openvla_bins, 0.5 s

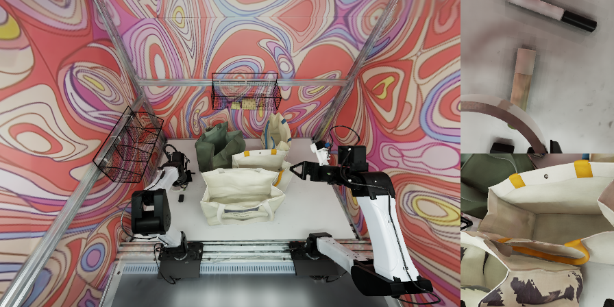R 281 65 647, -54 -4 84, 84 12 54, 92. L -257 160 921, -6 39 92, 96 -22 16, 7. Camera 893, -1 -63 -77

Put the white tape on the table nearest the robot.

128 128 128 128 128 128 255 129 167 101 128 125 123 2
